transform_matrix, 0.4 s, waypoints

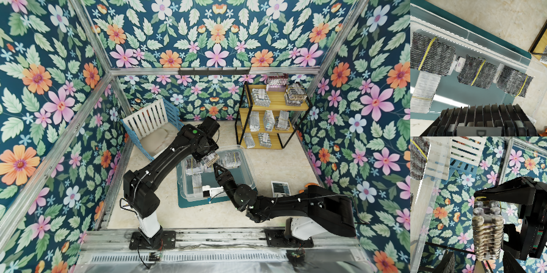R 248 16 216, 88 48 2, -16 25 96, 49. L 323 63 224, 34 -16 -92, 47 -82 32, 69. Camera -120 73 885, 63 -1 -77, -1 -100 0
right matrix: -0.452 -0.157 0.878 0.248 0.843 0.247 0.478 0.016 -0.292 0.956 0.020 0.216; gripper: 0.049
left matrix: 0.814 0.469 0.343 0.323 0.544 -0.823 -0.165 0.063 0.205 0.320 -0.925 0.224; gripper: 0.069

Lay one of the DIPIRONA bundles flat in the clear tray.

right matrix: -0.381 -0.002 0.925 0.246 0.924 0.013 0.381 -0.037 -0.013 1.000 -0.003 0.230; gripper: 0.089
left matrix: 0.858 0.409 0.311 0.327 0.471 -0.869 -0.155 0.053 0.207 0.279 -0.938 0.205; gripper: 0.051
